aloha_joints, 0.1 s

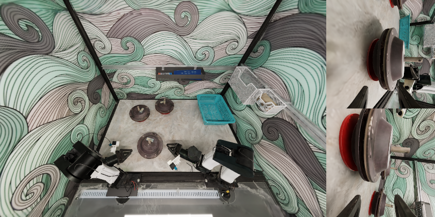R joints 58 102 12 76 -2 -92, 187 17 91, 47 85 -22, 9 21 97, 46. L joints 61 95 26 -69 57 61, 156 290 77, 54 -77 -35, 8 -37 92, 46. Camera -55 60 795, 65 0 -76, 0 -100 0
[1.062, 1.660, 0.456, -1.205, 0.999, 1.069, 0.51, 1.017, 1.777, 0.215, 1.335, -0.039, -1.606, 0.51]

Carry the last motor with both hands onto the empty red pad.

[0.894, 1.473, 0.492, -1.169, 1.090, 0.775, 0.51, 0.966, 1.703, 0.300, 1.155, -0.053, -1.597, 0.51]
